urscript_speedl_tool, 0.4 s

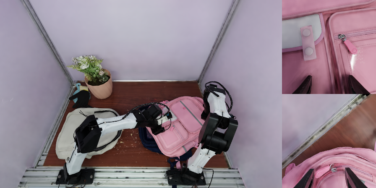R 422 736 407, 38 91 -14, -61 14 -78, 48. L 118 776 383, 59 79 18, 28 1 -96, 57. Camera 876, -1 77 64, 100 1 0

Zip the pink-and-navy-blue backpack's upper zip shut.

speedl(in_tool([0.001, -0.001, 0.000, 0.00, -0.01, 0.00]), a=5) # right
rq_move(255) # right
speedl(in_tool([0.000, 0.000, 0.000, 0.00, 0.00, 0.00]), a=5) # left
rq_move(88) # left
